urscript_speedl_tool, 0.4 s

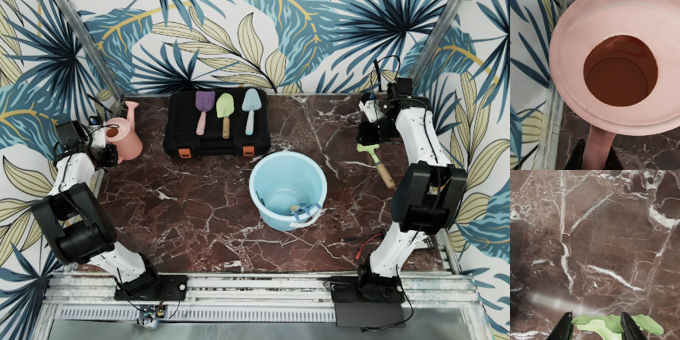R 325 778 553, -14 94 32, 96 6 26, 41. L -479 807 527, -12 79 60, 99 9 8, 16. Camera 940, -2 87 50, 100 2 0

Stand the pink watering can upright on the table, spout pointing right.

speedl(in_tool([0.010, 0.069, 0.109, -0.21, 0.02, 0.47]), a=5) # right
rq_move(184) # right
speedl(in_tool([0.001, 0.001, -0.001, 0.00, 0.01, 0.00]), a=5) # left
rq_move(255) # left
